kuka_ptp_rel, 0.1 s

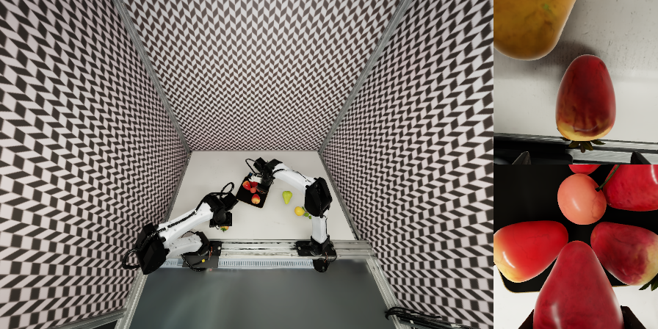R joints 39 115 98 -67 -4 -24, 313 -37 103, 3 10 -99, 89 -46 -1, 47. L joints -45 64 42 -69 -1 -49, 108 200 84, -1 2 -100, 7 -100 -2, 66. Camera -118 59 882, 63 1 -78, 0 -100 -1

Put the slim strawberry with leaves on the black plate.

R: PTP_REL {A1 -0.01, A2 0.47, A3 -0.90, A4 1.31, A5 0.02, A6 0.14}
R: GRIP(43.9)
L: PTP_REL {A1 0.08, A2 0.52, A3 -1.77, A4 2.53, A5 0.01, A6 -0.11}
L: GRIP(66.0)
